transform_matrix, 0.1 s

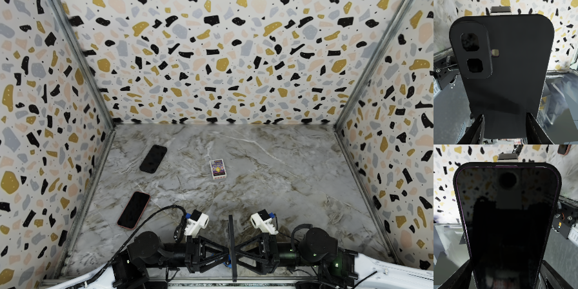R 47 -4 250, 0 100 -2, -1 -2 -100, 73. L 49 36 248, -1 -100 6, 0 6 100, 42. Camera -138 62 889, 65 -1 -76, 0 -100 1
right matrix: 1.000 -0.012 0.000 0.047 0.000 -0.022 1.000 -0.004 -0.012 -1.000 -0.022 0.250; gripper: 0.073
left matrix: 1.000 -0.005 -0.006 0.049 -0.005 0.056 -0.998 0.036 0.005 0.998 0.056 0.248; gripper: 0.042

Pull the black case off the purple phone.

right matrix: 1.000 -0.011 0.000 0.047 0.000 -0.020 1.000 -0.004 -0.011 -1.000 -0.020 0.250; gripper: 0.060
left matrix: 1.000 -0.008 -0.006 0.049 -0.005 0.062 -0.998 0.032 0.008 0.998 0.062 0.249
